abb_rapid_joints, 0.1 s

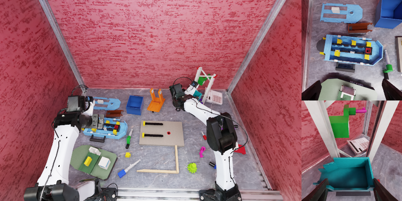R joints 24 124 99 -26 58 47, 532 -221 178, 66 -63 -41, -70 -72 -1, 70. L joints 8 69 69 -58 4 6, 298 334 229, 53 0 -85, 1 -100 0, 97. Camera -122 37 898, 65 1 -76, 2 -100 1
T_ROB_R: MoveAbsJ [24.0,123.6,99.5,-26.5,57.5,46.6], vmax, fine, tool0;
T_ROB_R: g_MoveTo 70.3;
T_ROB_L: MoveAbsJ [7.7,69.4,68.5,-57.5,4.0,6.4], vmax, fine, tool0;
T_ROB_L: g_MoveTo 97.0;

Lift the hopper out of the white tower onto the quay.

T_ROB_R: MoveAbsJ [29.6,116.6,90.5,-28.7,58.3,51.8], vmax, fine, tool0;
T_ROB_R: g_MoveTo 29.2;
